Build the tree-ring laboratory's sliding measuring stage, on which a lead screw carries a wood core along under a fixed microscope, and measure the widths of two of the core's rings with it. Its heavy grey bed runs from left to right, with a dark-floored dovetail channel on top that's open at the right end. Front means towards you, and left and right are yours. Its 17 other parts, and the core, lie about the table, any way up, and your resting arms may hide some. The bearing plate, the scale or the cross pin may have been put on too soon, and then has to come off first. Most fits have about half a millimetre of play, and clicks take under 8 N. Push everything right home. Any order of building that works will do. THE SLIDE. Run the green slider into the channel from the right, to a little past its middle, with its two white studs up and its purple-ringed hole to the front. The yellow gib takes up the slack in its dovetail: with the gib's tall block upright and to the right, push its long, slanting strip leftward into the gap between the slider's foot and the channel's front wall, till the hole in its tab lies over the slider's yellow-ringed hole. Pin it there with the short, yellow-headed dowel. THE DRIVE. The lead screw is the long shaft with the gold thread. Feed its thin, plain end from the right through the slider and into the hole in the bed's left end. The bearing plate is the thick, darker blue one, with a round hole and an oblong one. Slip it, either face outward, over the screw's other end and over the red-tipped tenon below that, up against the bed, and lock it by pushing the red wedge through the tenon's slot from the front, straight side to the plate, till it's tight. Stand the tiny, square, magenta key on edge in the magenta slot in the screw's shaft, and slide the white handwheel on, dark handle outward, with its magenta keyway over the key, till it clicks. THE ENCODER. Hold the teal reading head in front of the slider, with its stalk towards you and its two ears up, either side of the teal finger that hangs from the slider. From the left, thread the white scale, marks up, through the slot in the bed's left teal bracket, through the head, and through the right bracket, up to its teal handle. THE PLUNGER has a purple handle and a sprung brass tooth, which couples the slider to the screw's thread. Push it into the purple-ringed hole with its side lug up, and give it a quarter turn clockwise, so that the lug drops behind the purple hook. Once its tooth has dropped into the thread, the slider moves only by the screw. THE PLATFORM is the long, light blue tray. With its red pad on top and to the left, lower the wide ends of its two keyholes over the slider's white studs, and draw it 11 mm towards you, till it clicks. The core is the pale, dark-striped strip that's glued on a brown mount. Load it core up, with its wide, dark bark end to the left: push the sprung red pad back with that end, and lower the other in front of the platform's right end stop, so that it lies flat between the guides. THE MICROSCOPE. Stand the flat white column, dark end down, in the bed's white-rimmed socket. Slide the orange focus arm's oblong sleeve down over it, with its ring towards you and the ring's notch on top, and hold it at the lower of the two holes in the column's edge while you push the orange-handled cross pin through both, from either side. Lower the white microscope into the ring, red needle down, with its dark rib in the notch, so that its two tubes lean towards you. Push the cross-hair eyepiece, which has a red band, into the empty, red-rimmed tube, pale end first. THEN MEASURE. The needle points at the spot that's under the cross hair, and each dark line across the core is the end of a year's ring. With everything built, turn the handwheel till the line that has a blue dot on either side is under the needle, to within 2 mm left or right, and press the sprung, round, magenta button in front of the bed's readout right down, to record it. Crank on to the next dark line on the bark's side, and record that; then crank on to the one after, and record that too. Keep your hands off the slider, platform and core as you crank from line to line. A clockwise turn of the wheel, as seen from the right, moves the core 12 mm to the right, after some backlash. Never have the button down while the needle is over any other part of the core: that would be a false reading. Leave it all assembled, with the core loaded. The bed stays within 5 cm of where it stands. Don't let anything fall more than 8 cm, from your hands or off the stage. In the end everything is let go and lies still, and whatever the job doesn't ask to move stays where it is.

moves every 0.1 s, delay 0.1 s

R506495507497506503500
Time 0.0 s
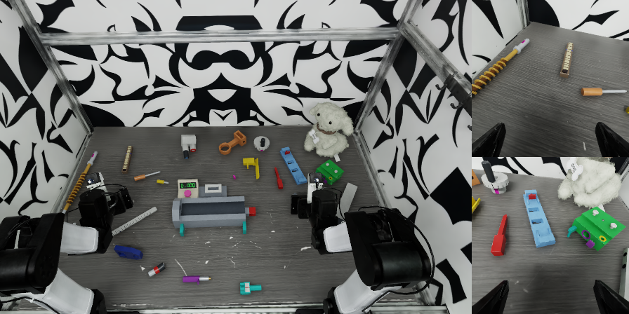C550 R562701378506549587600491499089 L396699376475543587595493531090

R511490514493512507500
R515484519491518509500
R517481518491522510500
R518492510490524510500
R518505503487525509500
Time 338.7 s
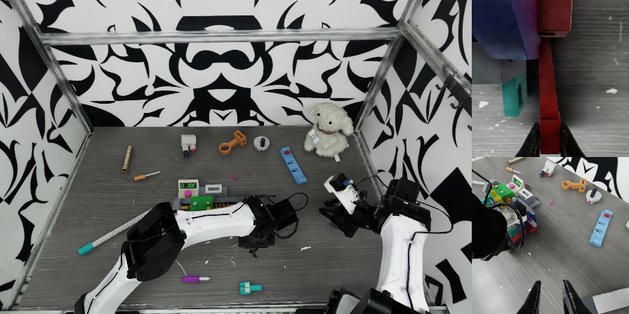C550 R560667346441559555567498574021 L515711340501597524600498506016

L500503499
L499504499
L500504499
L500504499
L500504499
L500503499
L499503500
L499503500
L499504499
L499505498499501501490
L499504498
L499503499
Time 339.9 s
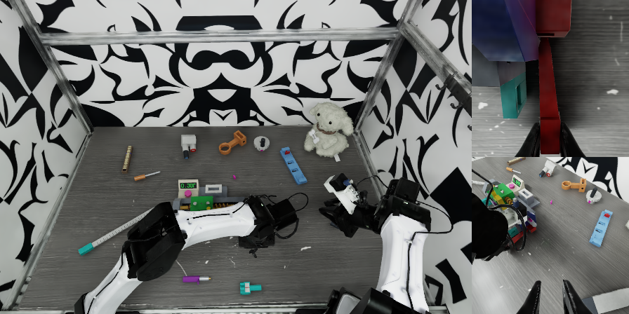C550 R560667346441559555567498574021 L515712340500597523600499505016

L499502499
L499502499
L499502499
L499502499
L499502499
L499502499
L500502498
L500502498
L499502499
L499502499
L499502499
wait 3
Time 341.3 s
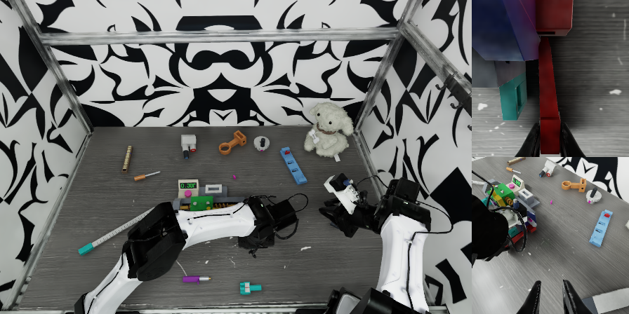C550 R560667346441559555567498574021 L515712340500597523600499505016

L501499499
L501498499
L501498499
L501498500
L501498500
L501498500
L501497500
L501497500
L501497500
L501497500
L501498500
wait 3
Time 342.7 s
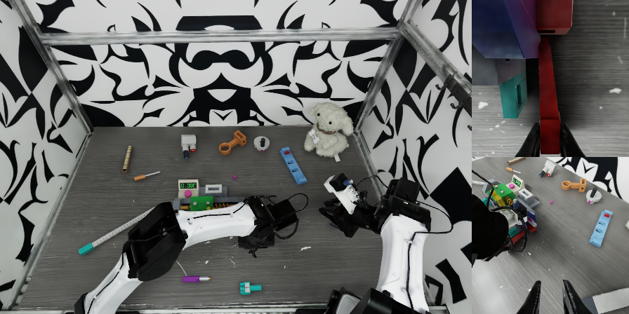C550 R560667346441559555567498574021 L515712340500597523600499505016

L501499502
L500499503
L500499504
L500500504
L500500504
L500500504
L499500505
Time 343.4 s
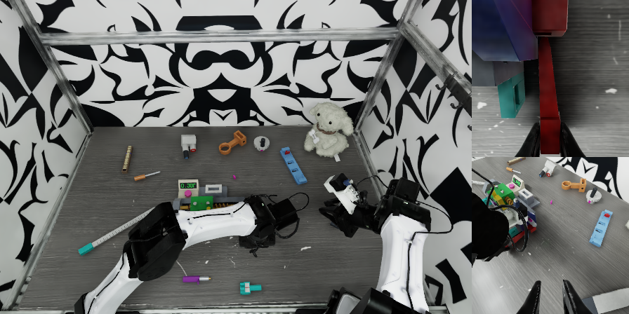C550 R560667346441559555567498574021 L516711340500597523600499505016

L499501506
L499501508
L498501509
L497501508
L497501507
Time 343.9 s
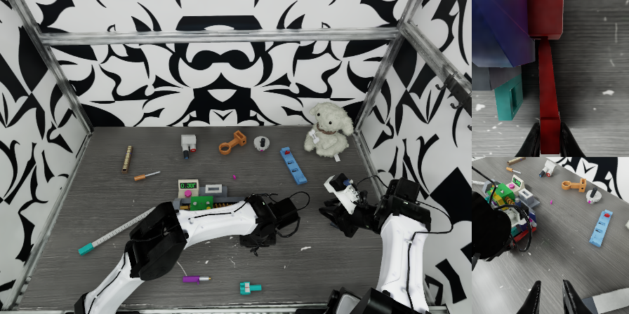C550 R560667346441559555567498574021 L516711341500597523600499504016

L497501507
L497501507
L497501507
L498501505
L498502503
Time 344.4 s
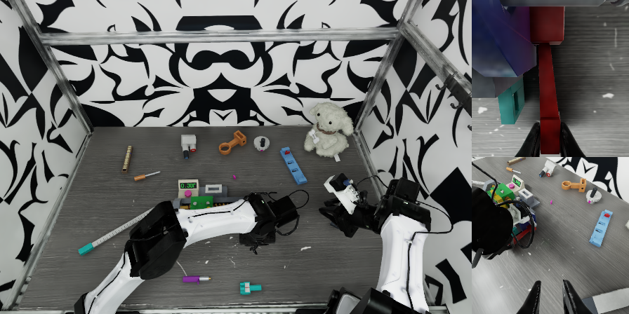C550 R560667346441559555567498574021 L516711342500597523600499504016

L499502502
L499502501
L499502501
L499502501
L499502501
L499502501
L500502501
L499502501
L499502501
L499502501
L499502503
L499502506
L499502509
L499501511
L499502514
L498502517
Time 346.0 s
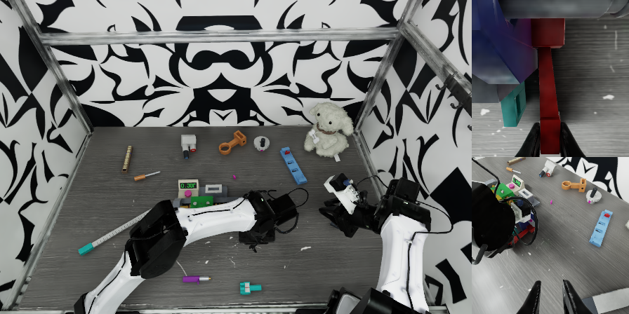C550 R560667346441559555567498574021 L516711342500598522600499503016

L498503520
L498503524503498500490
L498501519503499500490
L499497512503499500490
L499496509504499500490
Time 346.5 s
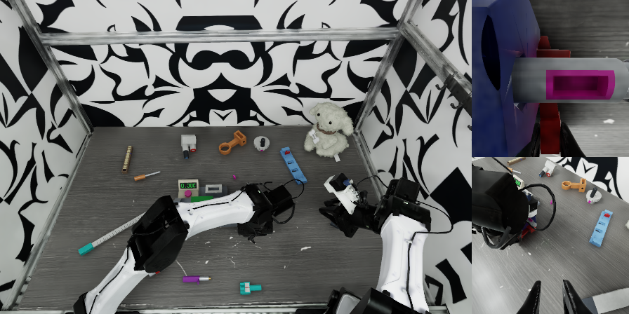C550 R560667346441559555567498574021 L515712349500597522600498505016

L498495512505498500490
L497494514505497500490
L496493515506497501490
L496493515506497501490
L496493515506497501490
L498494512505497500490
L500495508505498500490
L500495507504498500490
L500496505503499501490
L500496502
L502497499502500500490
L503498497
L503499495501500500490
L503498495
L503499495
L503498496
L503498496
L503498496
L503498496
L503498496
L502499497
L502499498
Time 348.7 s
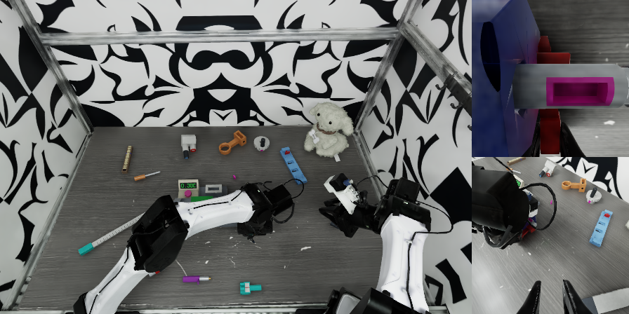C550 R560667346441559555567498574021 L515712350500597523600499504016

L502498498
L502498498
L502498498
L502498498
L502498498
L502498498
L501498498
L501498498
L501498498
L500500500
L499502502500499500490
L498502502
L499502502
L498502502
L499502502500500501514
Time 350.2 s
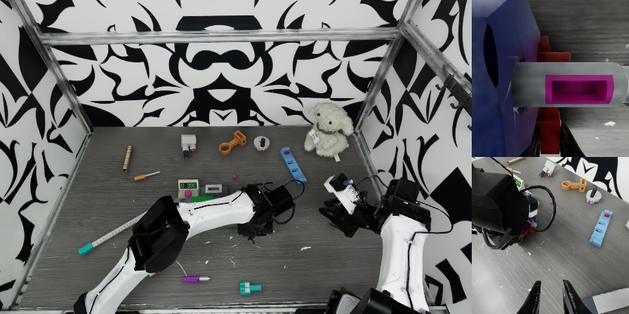C550 R560667346441559555567498574021 L515712350500597524600499504016

L498502502500500501507
L499502502500500501505
L498502503
L497502504
L498500504
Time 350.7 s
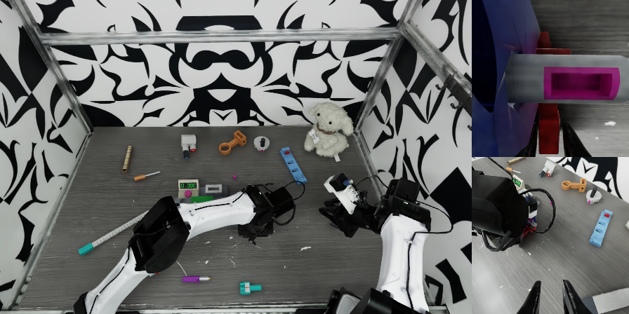C550 R560667346441559555567498574021 L515712349499597523600499505024

L499499503
L499498502
L498499502
L498500502
L498499502
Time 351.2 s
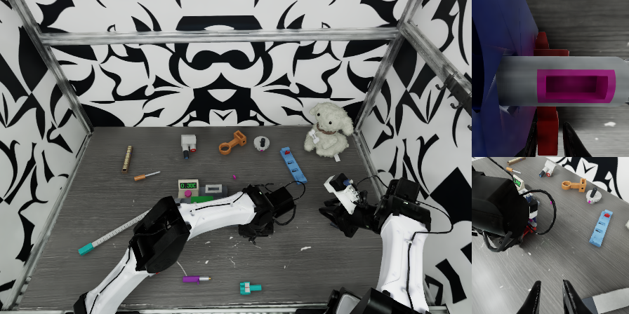C550 R560667346441559555567498574021 L515712349499597524600499505024

L498499502
L498500501
hold
hold
hold
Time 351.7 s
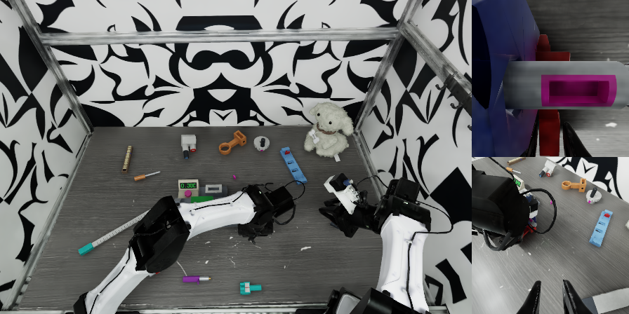C550 R560667346441559555567498574021 L515712349499597524600500504024

hold
L502493498
L503486496
L503478495
L503474493500499499500
R487508497496495498515 L496475492499497499500
R475515493492490497515 L491475493499495498500
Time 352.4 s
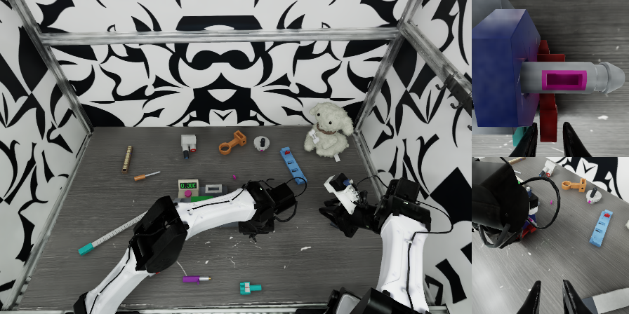C550 R559667346441559555567498574025 L515708350498597523600501505024

R470519492491489496508 L491474494500494497500
R470524489489490494500 L487468492500493496500
R471526487488490492500 L481464489499491496500
R476523489490492492500 L481466490499491496500
R479522488491493491500 L476465489498489495516
